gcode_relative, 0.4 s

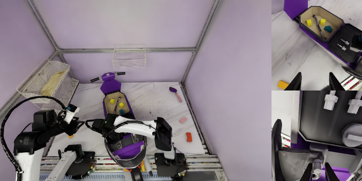R 77 39 144, 2 -1 -100, 56 -83 2, 22. L 136 246 273, 64 -35 -69, -48 -88 -1, 42. Camera -142 -89 869, 65 2 -76, 2 -100 -1

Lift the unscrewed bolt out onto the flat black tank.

T1 G91 G1 X-1.5 Y0.5 Z0.0 A0.4 B0.3 C-47.5 S18.1
T2 G91 G1 X0.0 Y0.0 Z0.0 A0.0 B0.0 C0.0 S41.4
